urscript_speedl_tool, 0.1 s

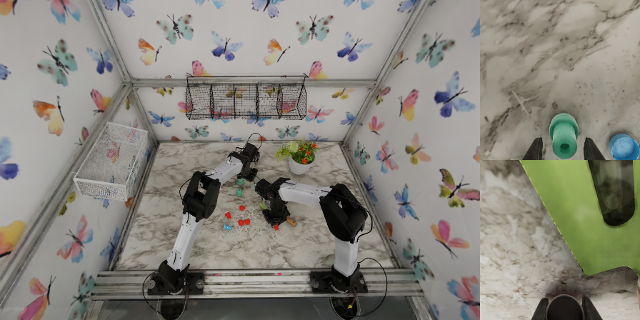R 163 869 353, 6 98 -16, 93 0 36, 25. L 52 846 597, 21 92 34, 85 0 -52, 35. Camera 887, 1 77 64, 100 -1 0

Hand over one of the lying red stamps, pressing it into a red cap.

speedl(in_tool([-0.014, 0.003, -0.045, 0.01, -0.04, 0.03]), a=5) # right
rq_move(212) # right
speedl(in_tool([0.029, 0.002, -0.096, 0.00, -0.04, 0.00]), a=5) # left
rq_move(156) # left
